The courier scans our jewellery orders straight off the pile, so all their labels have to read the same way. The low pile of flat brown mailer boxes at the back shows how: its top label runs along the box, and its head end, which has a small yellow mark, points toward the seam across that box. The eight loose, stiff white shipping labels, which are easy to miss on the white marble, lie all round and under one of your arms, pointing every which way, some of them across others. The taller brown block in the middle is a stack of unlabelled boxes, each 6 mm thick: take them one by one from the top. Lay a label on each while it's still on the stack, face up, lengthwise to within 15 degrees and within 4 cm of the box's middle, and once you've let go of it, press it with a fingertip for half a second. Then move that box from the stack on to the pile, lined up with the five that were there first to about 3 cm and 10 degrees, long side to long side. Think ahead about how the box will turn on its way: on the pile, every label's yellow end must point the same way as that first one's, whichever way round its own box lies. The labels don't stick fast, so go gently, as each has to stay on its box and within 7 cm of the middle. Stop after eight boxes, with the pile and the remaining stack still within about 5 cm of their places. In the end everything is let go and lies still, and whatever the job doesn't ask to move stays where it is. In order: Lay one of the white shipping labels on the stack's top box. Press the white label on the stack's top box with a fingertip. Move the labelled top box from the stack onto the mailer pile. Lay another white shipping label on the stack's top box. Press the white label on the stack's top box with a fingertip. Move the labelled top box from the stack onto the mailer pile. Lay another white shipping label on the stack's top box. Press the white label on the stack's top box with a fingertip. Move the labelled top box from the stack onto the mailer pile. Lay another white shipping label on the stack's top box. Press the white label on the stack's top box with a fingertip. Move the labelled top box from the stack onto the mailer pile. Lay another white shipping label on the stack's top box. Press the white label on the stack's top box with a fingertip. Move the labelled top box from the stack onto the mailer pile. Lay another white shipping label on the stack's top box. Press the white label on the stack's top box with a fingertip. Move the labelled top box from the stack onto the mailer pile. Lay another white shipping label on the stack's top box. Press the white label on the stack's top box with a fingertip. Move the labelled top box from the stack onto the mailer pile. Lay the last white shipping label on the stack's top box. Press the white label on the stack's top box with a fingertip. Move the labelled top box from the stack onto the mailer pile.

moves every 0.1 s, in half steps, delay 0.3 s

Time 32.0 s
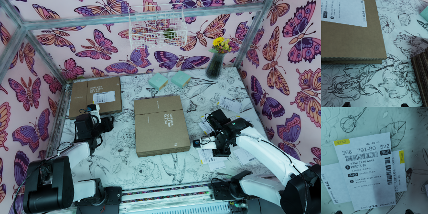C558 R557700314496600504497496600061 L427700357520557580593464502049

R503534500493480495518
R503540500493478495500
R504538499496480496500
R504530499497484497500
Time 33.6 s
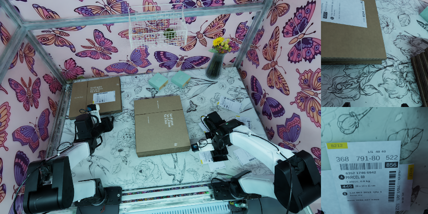C558 R557709314499600500485500599094 L427700357520556580593464502049

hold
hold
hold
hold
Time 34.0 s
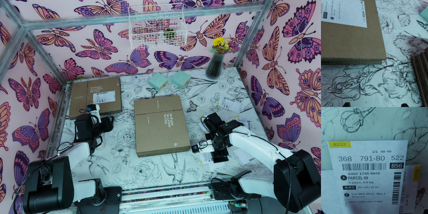C558 R557710314499600499484500599094 L427700357520556580593464502049

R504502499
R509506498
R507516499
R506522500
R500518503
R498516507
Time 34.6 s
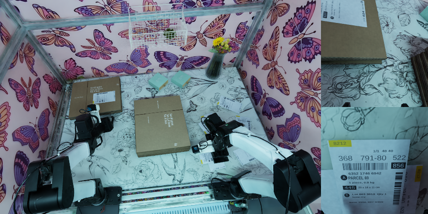C558 R558711313500600499484501599094 L427700357520557580593464502049

R497514508
R497516506
R498516504
R498514504
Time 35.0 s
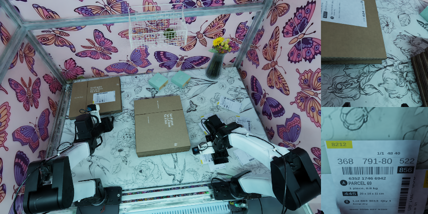C558 R558715313500600498483502599094 L427700357520557580593464502049

R498510504
R498508504
R498504504
R498502504
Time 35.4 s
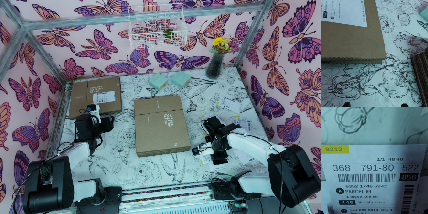C558 R559717313500600499483501599094 L427700357520557580593464502049

hold
hold
hold
hold
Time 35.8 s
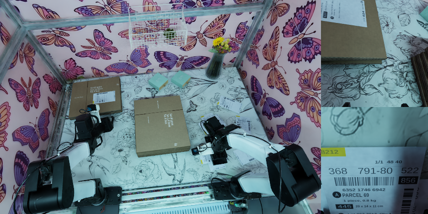C558 R558717314499600499483501599094 L427700357520557580593464502049

R500500500497500500500
R500506500
R501508501
R500508503
R497506503
R499506501
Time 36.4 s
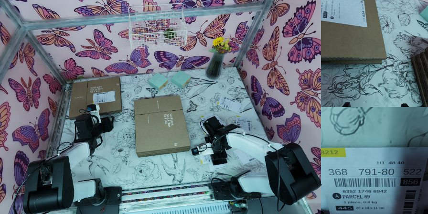C558 R559718313500600498484502599094 L427700357520557580593464502049

R499506501
R499506499
R499506499499500501495
R499506499499500501495
R499506499499500501494
R499504496497500500494
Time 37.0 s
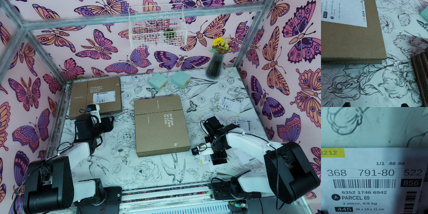C558 R559718314500600498484502599091 L427700357520557580593464502049

R500504494497500500494
R500506494497500500494
R499506496497500500494
R499506496497500500494
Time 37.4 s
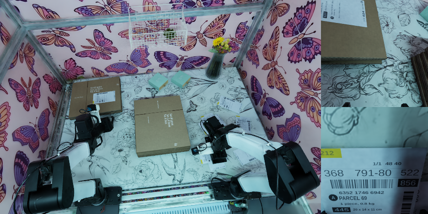C558 R559718314500600499484501599085 L427700357520557580593464502049

R500506494497500500494
R500506494497500500494
R500506494497500500494
R500506494497500500494
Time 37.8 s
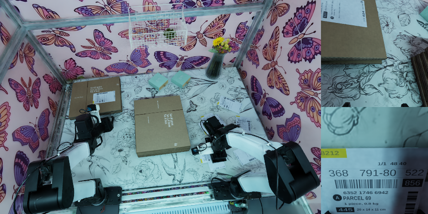C558 R559718314500600499484501599077 L427700357520557580593464502049

R500506494497500500495
R500506494497500500507
R500500494
R500500494
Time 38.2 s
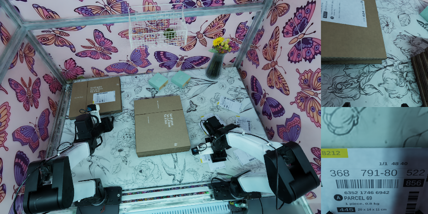C558 R559718314500600499484501599076 L427700357520557580593464502049

R500500494
R500498497
R499496496
R499494496
R500500500
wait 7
R500498500 L506500497498504491500
R500496500 L513500493494508484500
R500492500 L525500488490514471500
R500488500 L532498482483518461500
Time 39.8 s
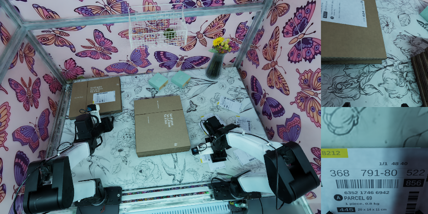C558 R559718314500600499484501599076 L427700357520556580593464502049

R500484500 L539496483481522452500
R500480500 L543492482480524448500
R500478500 L549498479477526445500
R499478501 L551502475474528445500
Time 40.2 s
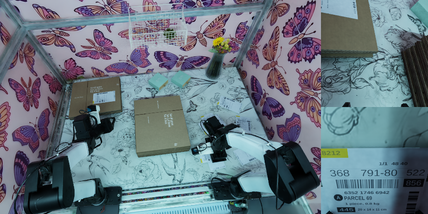C558 R559718314500600498484501599076 L431700355534556576587451497049

R497478506 L552500474476528444500
R495480507 L549494474476526444500
R495480507 L548492472476526444500
R494480508 L546488474476526444500
